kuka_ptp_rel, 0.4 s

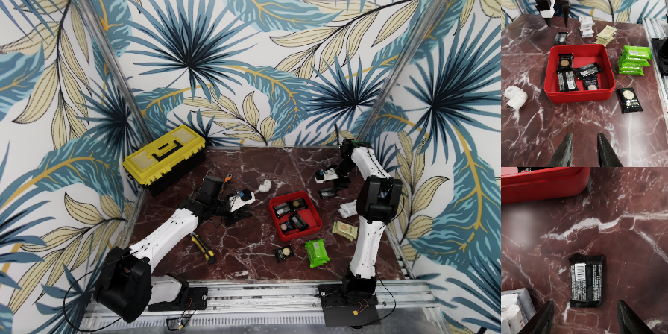R joints -9 129 115 -78 -11 -107, 428 -331 78, -4 19 -98, 99 15 -1, 59. L joints -26 76 50 -21 43 37, 251 53 174, 13 -83 -54, -99 -16 1, 22. Camera -109 70 895, 62 -3 -78, -2 -100 2

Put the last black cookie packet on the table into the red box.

R: PTP_REL {A1 -0.45, A2 0.82, A3 -2.43, A4 3.50, A5 0.25, A6 0.50}
R: GRIP(59.9)
L: GRIP(22.3)
